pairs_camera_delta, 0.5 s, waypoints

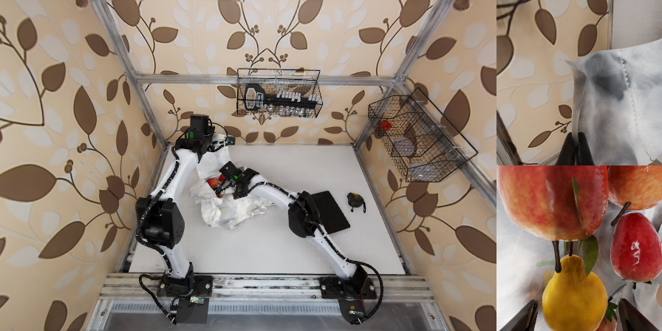R -57 99 1001, -14 14 98, -26 -96 10, 72. L -163 -130 876, 4 -31 95, -9 95 31, 2. Camera 890, 0 -62 -78

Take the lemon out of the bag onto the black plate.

R: position x=-3 y=+0 z=+8 rotation rx=+0.3 ry=-0.6 rz=+0.0 grip=-42 | L: position x=+0 y=+0 z=+0 rotation rx=+0.7 ry=-0.1 rz=-0.5 grip=-2
